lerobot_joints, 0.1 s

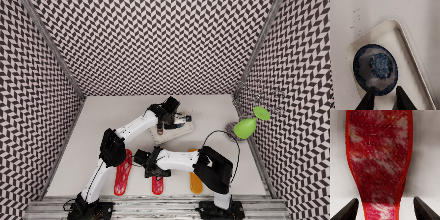R joints 65 106 68 -48 9 62, 169 -8 27, 16 0 -99, 4 -100 1, 79. L joints -45 137 130 -51 -1 51, 424 -103 111, 37 -34 -86, -92 1 -39, 33. Camera -117 -56 896, 63 1 -78, -1 -100 -2
{"right_j1.pos": 64.9, "right_j2.pos": 106.0, "right_j3.pos": 68.3, "right_j4.pos": -48.1, "right_j5.pos": 9.0, "right_j6.pos": 61.8, "right_grip.pos": 85, "left_j1.pos": -44.8, "left_j2.pos": 137.2, "left_j3.pos": 129.6, "left_j4.pos": -51.5, "left_j5.pos": -1.0, "left_j6.pos": 50.8, "left_grip.pos": 36}

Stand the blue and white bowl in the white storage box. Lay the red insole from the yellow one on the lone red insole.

{"right_j1.pos": 62.7, "right_j2.pos": 99.5, "right_j3.pos": 68.6, "right_j4.pos": -52.9, "right_j5.pos": 11.6, "right_j6.pos": 59.3, "right_grip.pos": 85, "left_j1.pos": -42.3, "left_j2.pos": 123.3, "left_j3.pos": 121.2, "left_j4.pos": -56.6, "left_j5.pos": -0.3, "left_j6.pos": 43.5, "left_grip.pos": 47}
